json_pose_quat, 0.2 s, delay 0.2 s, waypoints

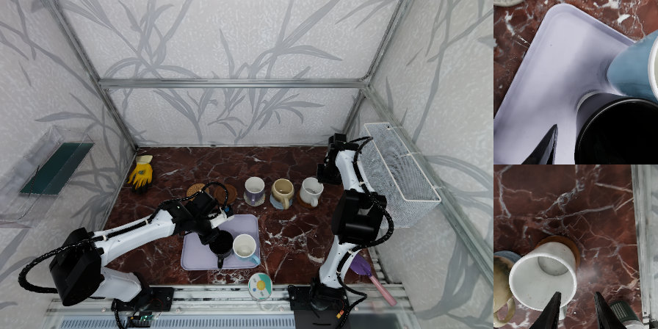R 399 -389 141, 17 -8 -98, -25 -97 4, 38. L 202 57 89, 12 -38 -92, -87 -48 8, 38. Camera -117 -56 883, 64 0 -77, 0 -100 0
{"right": {"position": [0.399, -0.389, 0.141], "rotation": [0.030, 0.988, -0.122, 0.091], "gripper": 0.038}, "left": {"position": [0.202, 0.057, 0.089], "rotation": [0.138, 0.846, -0.492, 0.151], "gripper": 0.038}}

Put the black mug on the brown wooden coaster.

{"right": {"position": [0.399, -0.388, 0.141], "rotation": [0.031, 0.988, -0.119, 0.091]}, "left": {"position": [0.201, 0.054, 0.089], "rotation": [0.138, 0.848, -0.490, 0.148], "gripper": 0.011}}
